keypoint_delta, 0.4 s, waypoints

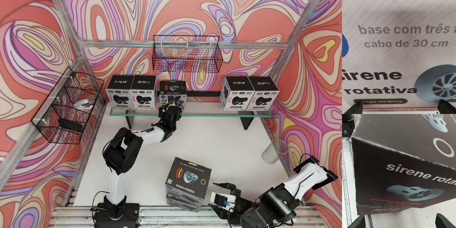R 172 697 189, -71 50 49, 33 -38 87, 73. L -3 695 664, -2 24 97, 100 1 2, 77. Camera 881, 0 75 66, 100 0 0

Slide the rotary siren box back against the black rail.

R500500500499502496501498504 L498494489528506487521497511
